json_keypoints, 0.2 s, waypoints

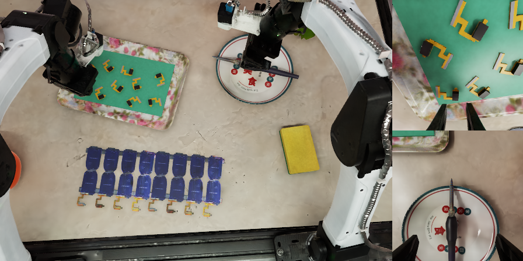R 463 -202 101, 16 32 -93, 94 -35 4, 92. L 422 200 38, -1 0 -100, -50 -86 1, 27. Camera 92 -29 750, 27 -4 -96, -11 -99 2
{"right": {"points": [444.2, -240.5, 212.8, 410.7, -182.4, 98.7, 515.3, -221.9, 102.7]}, "left": {"points": [423.7, 200.4, 157.6, 410.4, 180.0, 37.7, 434.0, 220.6, 37.4]}}

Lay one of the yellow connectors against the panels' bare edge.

{"right": {"points": [439.0, -248.7, 208.1, 399.1, -190.4, 96.0, 503.7, -231.1, 93.9]}, "left": {"points": [423.7, 200.4, 157.6, 410.5, 180.3, 37.7, 433.9, 220.3, 37.4]}}
